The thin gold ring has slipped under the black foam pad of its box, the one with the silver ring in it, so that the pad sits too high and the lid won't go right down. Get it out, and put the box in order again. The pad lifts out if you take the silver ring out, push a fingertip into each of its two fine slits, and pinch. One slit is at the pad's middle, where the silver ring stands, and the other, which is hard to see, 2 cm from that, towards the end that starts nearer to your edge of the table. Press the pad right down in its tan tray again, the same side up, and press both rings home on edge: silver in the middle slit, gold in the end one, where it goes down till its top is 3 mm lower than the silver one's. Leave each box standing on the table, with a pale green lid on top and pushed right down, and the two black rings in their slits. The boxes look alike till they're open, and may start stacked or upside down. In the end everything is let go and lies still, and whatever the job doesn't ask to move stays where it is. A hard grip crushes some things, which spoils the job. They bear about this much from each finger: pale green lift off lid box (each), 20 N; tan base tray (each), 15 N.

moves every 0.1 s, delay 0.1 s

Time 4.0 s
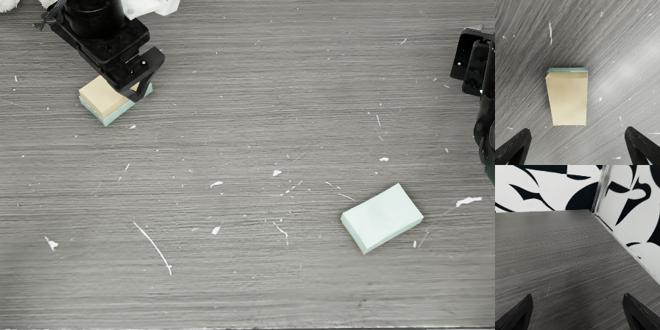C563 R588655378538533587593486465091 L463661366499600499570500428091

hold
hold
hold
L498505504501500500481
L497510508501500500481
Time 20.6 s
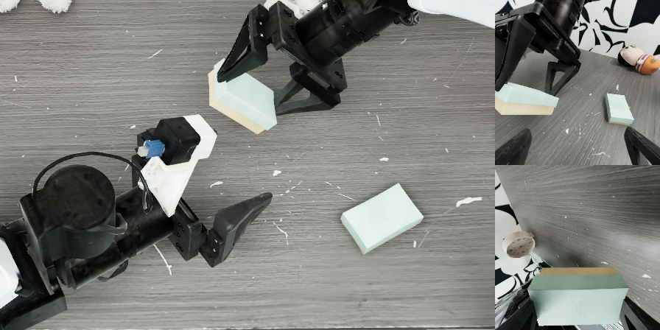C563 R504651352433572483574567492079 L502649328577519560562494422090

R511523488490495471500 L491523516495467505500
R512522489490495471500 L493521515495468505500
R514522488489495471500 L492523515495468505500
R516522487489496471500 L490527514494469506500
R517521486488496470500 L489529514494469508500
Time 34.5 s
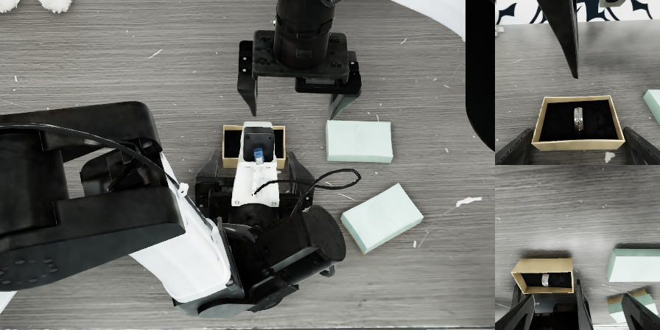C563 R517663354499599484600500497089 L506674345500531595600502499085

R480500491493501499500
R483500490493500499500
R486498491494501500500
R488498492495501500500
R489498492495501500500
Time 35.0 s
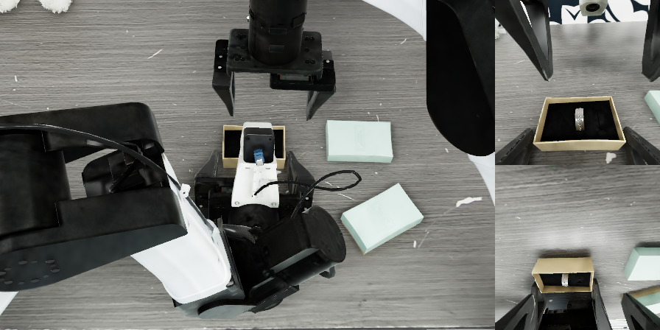C563 R511663354499598479600500496089 L506673346499530595600503500085

R488499492495500499500
R488500492495500499500
R491500491496500499500
R495499491496500499500
R497498492497500500500
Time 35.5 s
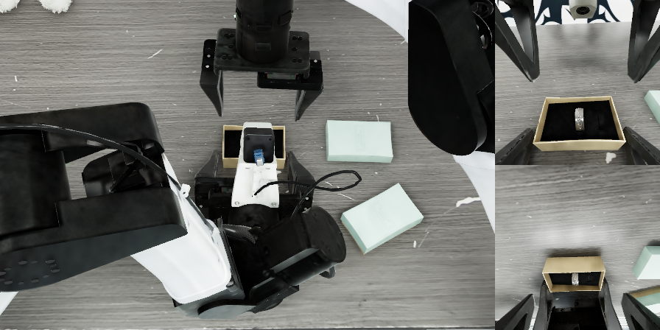C563 R508664354499597477600500496089 L506673345499530595600503500085

R497499494
R497499494
R497499494
R497499495
R497499496
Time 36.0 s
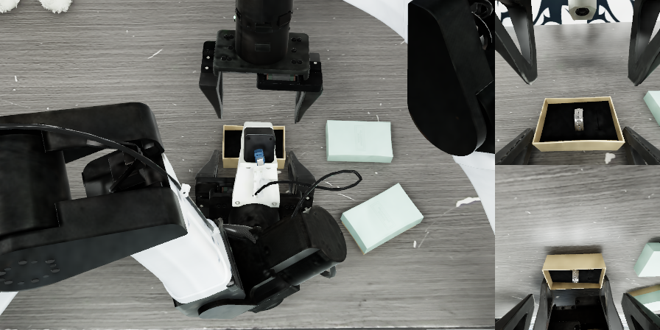C563 R508663353499597475600500496089 L506673346499530595600502500085

R498500498
hold
hold
hold
L500500500500500500495
L500500500500500500495
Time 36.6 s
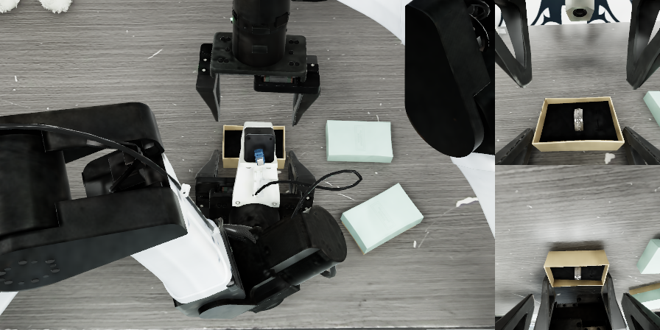C563 R507663352499597474600500496089 L506673346499530595600502500085

L500500500500500500495
L500500500500500500495
L500500500500500500495
L500500500500500500495
hold
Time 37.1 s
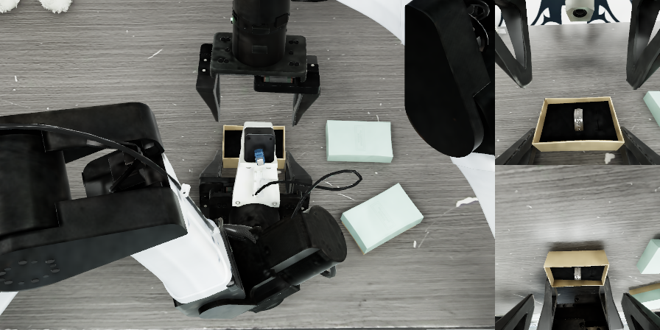C563 R507663352499597474600500496089 L506673346499530595600502500076

hold
hold
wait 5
R500504496500499500460
R500509492500498500460
R500512492500499500460
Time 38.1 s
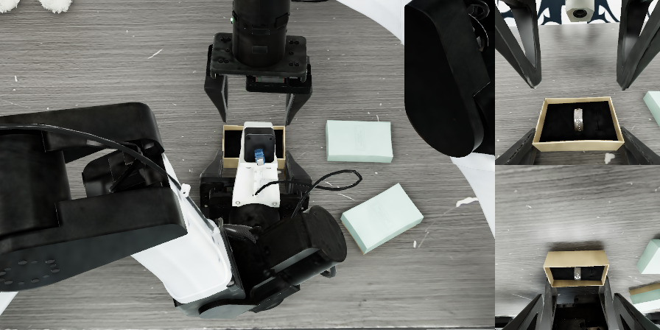C563 R507664352500596473600499496061 L506673346499530595600502500075

R498509495501499501477
R496504500503499502486
R496503502503500503500
R496504501503500502500
R496504501503500502500
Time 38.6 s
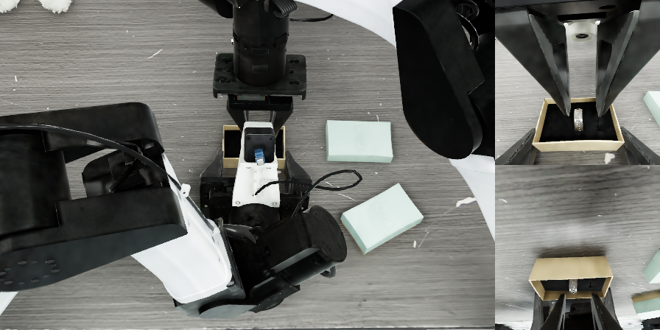C563 R508669349502596472600497497028 L506673346499530595600502500075

R496503502503500502500
R497504501502500502500
R497505501
R498505501
R498503501
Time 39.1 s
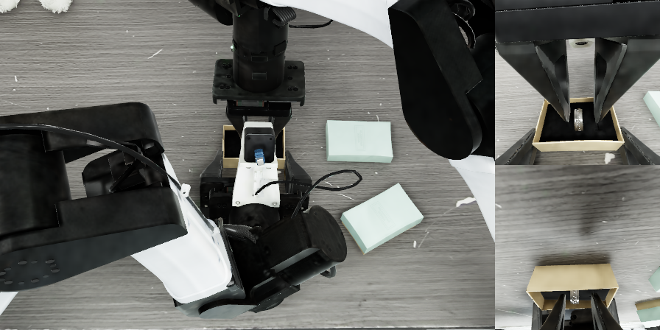C563 R508672349501596472600498497028 L506673346499530595600502500075

R498502501
hold
hold
hold
hold
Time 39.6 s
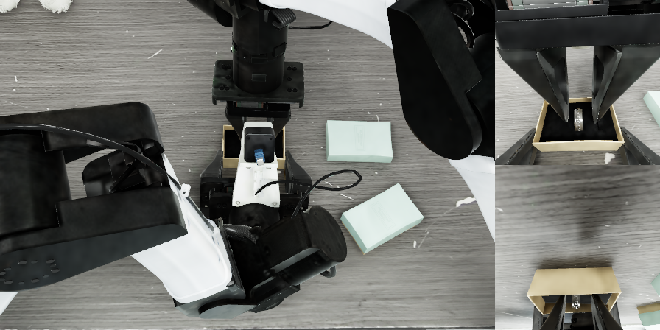C563 R507672350501596473600498497028 L506673346499530595600502500075

hold
R499498501
R499497501
R499497500
R499497500
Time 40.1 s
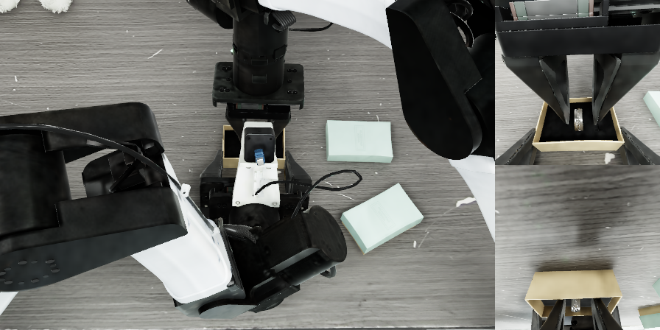C563 R508673350501596473600498497028 L506673346499530595600502500075

R499497500501499501495
R499497500501500501495
R499497500501500501492
R498497500501500501492
R497497501500500501492
R497497501500500502492
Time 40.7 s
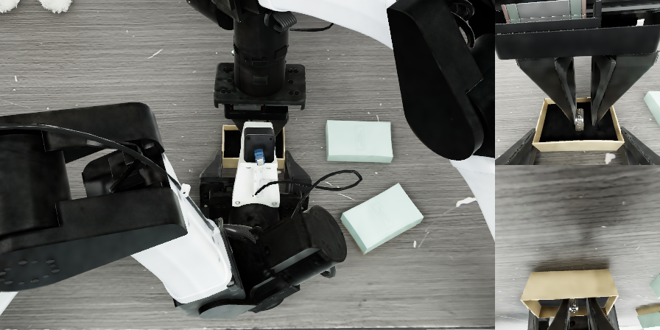C563 R508673349501596474600498497017 L506673346499530595600502500075

R498498501500500501494
R499498502501500500495
R501498502501500500495
R501498502501500500495
R501498501501500500495
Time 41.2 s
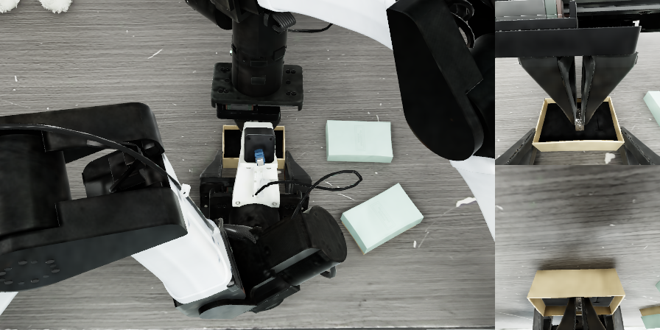C563 R507673349500596473600500497007 L506673346499530595600502500075

R501498501501500500495
R501498501500500500506
R501498501
R501489501
R501481501
R501465501
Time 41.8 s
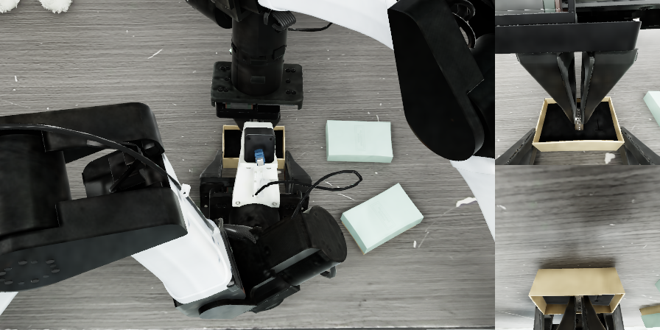C563 R507672349499596474600500497007 L506673346499530595600502500075

R502453502
R503463512
R506478521497499497500
R511504527495499495500
R515530527492499492500
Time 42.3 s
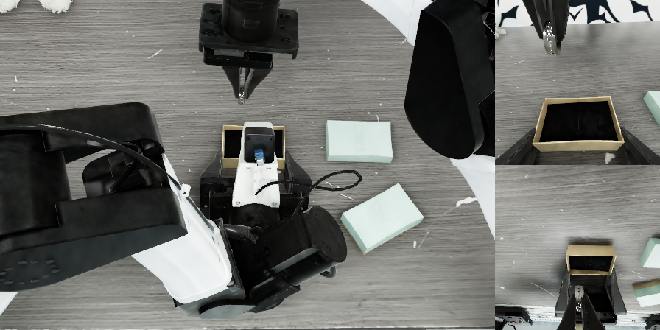C563 R503654355493598480600506497007 L506673346499530595600502500075

R519539511489498490500
R518539502489498490500
R514533500491497492500
R511532503493498494500
R513531500492498493500
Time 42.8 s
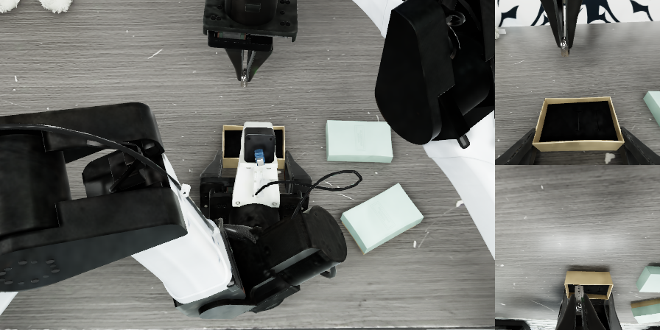C563 R503661366494598480600506496007 L506673346499530595600502500075

R514532497492499493500
R513530495493498494500
R511529493493498494500
R511527494494498495500
R508526498495499496500
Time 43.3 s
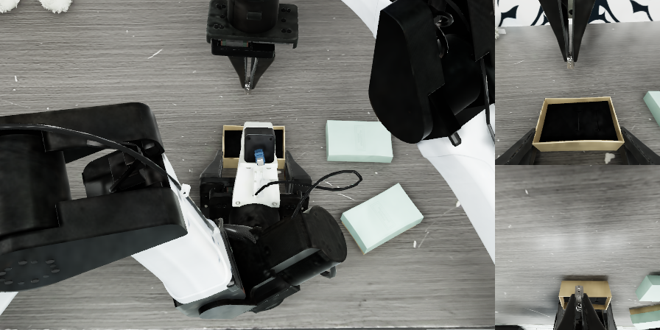C563 R505666366496597477600503496007 L506673346499530595600502500075

R507528499496499496500
R506528500497499497500
R506530500497499497500
R506527500497499497500
R505521502498499498500
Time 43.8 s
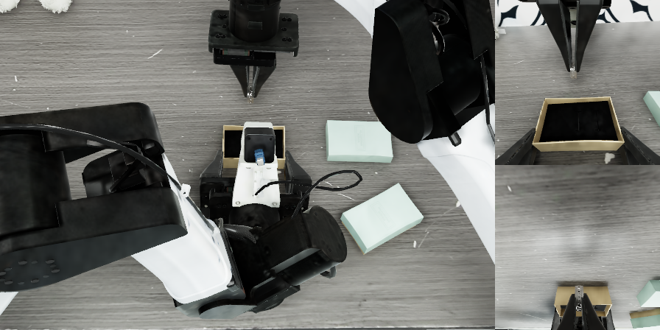C563 R505669365498597475600501496007 L506673346499530595600502500075

R505519501498499498500
R506519500497499497500
R506518500497499497500
R506517500497499497500
R506517500497499497500
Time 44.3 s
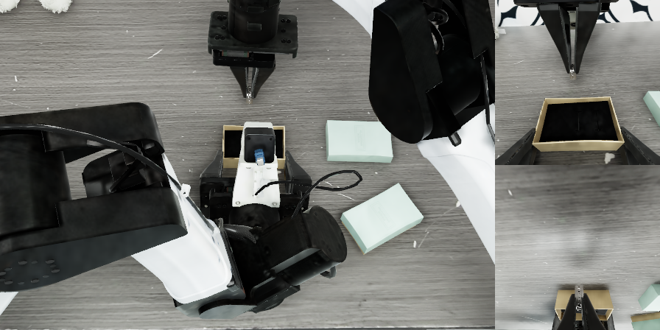C563 R505670365498597476600502497007 L506673346499530595600502500075

R505515500497499498500
R503508500
hold
R499498500
R499498500
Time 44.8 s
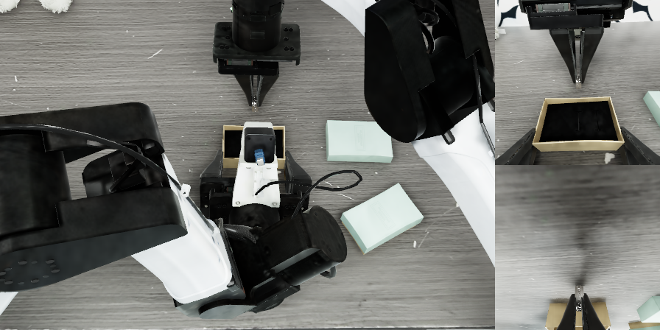C563 R507675365500596473600499497007 L506673346499530595600502500075

R499498500
R499498500
R499498500
R499498500
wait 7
R500500499500500500514
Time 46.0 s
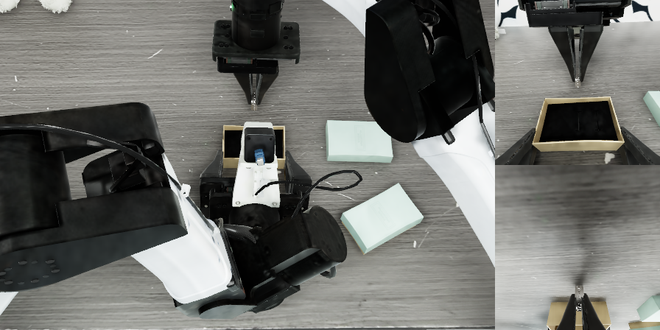C563 R507674366500596473600500498007 L506673346499530595600502500075

R500500499500500500508
hold
hold
hold
hold
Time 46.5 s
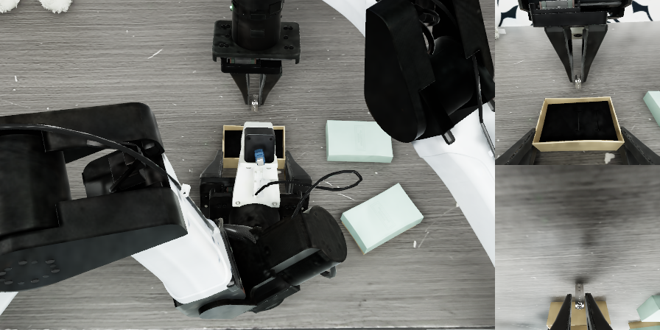C563 R507674366500596473600500498016 L506673346499530595600502500075

hold
R499488500
R499477500502500501500
R499466501506501504500
R500461500509501506500
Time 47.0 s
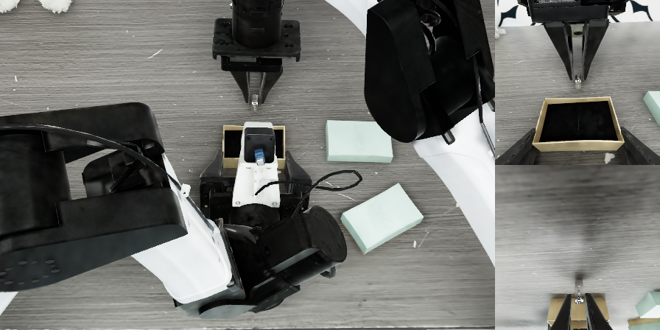C563 R507673365500596473600500498016 L506673346499530595600502500075

R501462491505501503500
R498467487501501500500
R499483479
R502495468497501498500
R504502467
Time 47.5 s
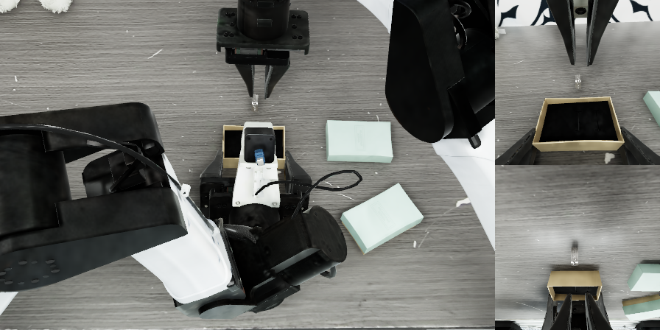C563 R509665360500596473600499498016 L506673346499530595600502500075

R498500479503501502500
R493499492506502505500
R491502499506502505500
R491504502505502505500
R491504503505502504500
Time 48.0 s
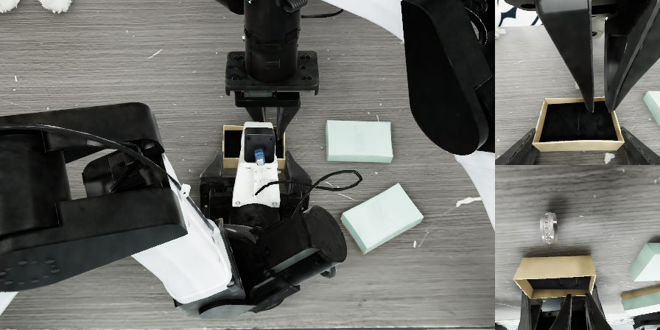C563 R512669350504595470600496499016 L506673346499530595600502500075

R491500503504502504500
R491498503504502504500
R492497503504501504500
R493499501503501503500
R493499500503501503500
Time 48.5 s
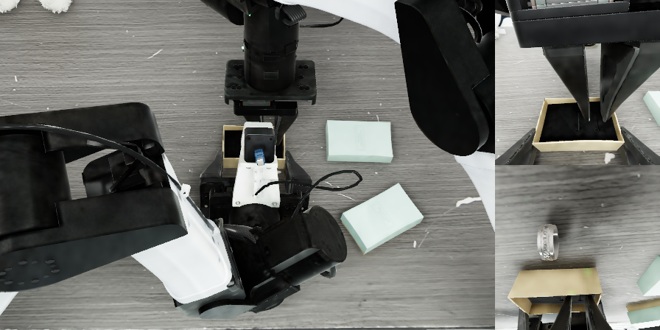C563 R511673350503596472600497498016 L506673346499530595600502500075

R493497501503501503500
R493496501503501503500
R493496501502501503500
R493496501502501503500
R493496501502501503500
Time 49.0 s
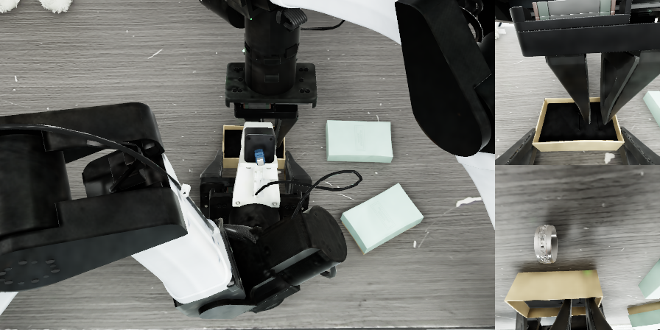C563 R511673349502596472600497498016 L506673346499530595600502500075

R493496502502501503500
R493496501502501502500
R494496501
R497496501
R500496502
R501496502
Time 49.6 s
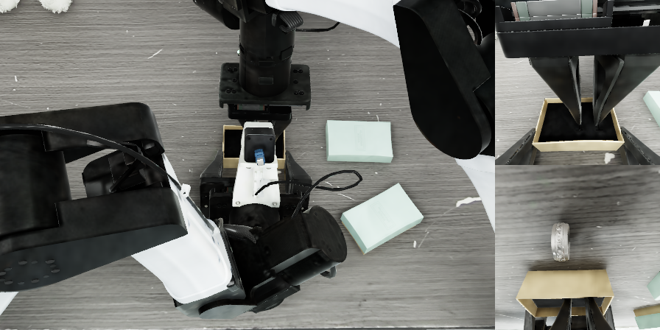C563 R509673349500596474600499498015 L506673346499530595600502500075

R502497502
R502498501
R501498501
hold
hold
hold
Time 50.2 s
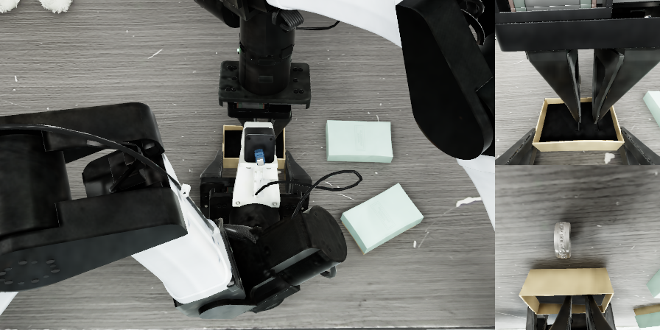C563 R509673350500597474600499497015 L506673346499530595600502500075

hold
hold
hold
hold
hold
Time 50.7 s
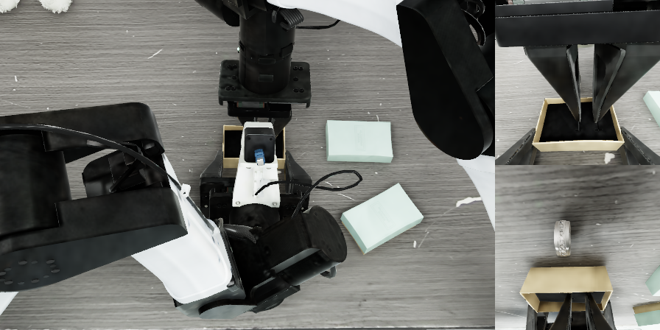C563 R509672349500596474600499497015 L506673346499530595600502500075

R501502500
R501504500
R501506500
R501509500
R501512500
R501514499
R501514499
R501512499
R501510500
R501510499
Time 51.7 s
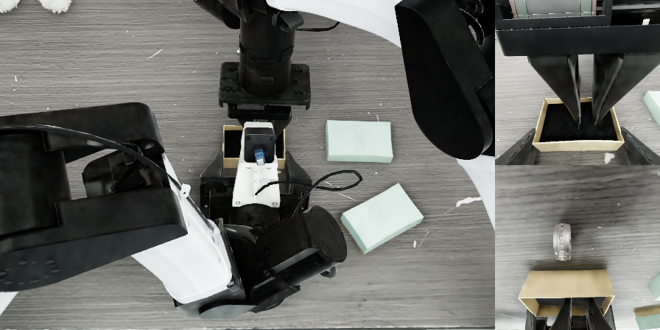C563 R509673350500597474600500497015 L506673346499530595600502500075

R502510499
R501510499
R501509499
R501507500
R501506500
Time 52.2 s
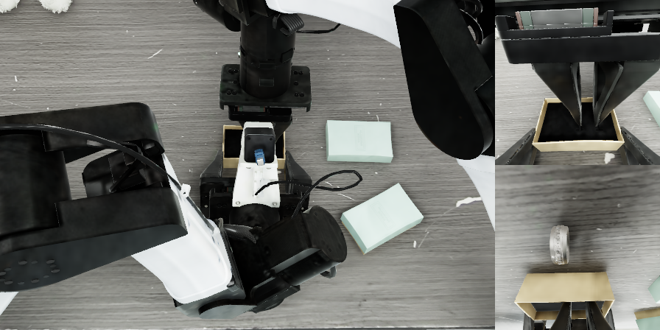C563 R509674349500597474600499498015 L506673346499530595600502500075

R500505500
R500504500
R500504500
R500503500
R500503500
R500503500
R500503500
hold
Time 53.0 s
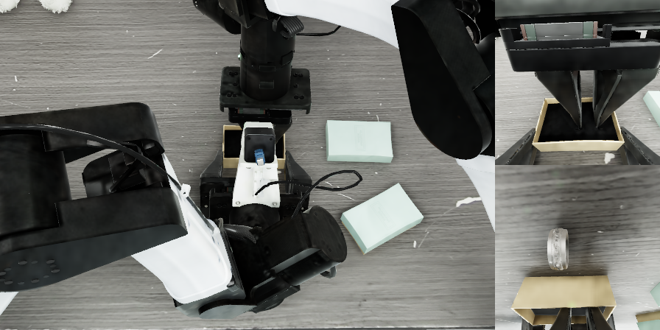C563 R509675349500597474600499497015 L506673346499530595600502500075

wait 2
R500501501500501500495
R500500501500501500495
R500501501500501501495
R499501501500501501495
R499501501501501501495
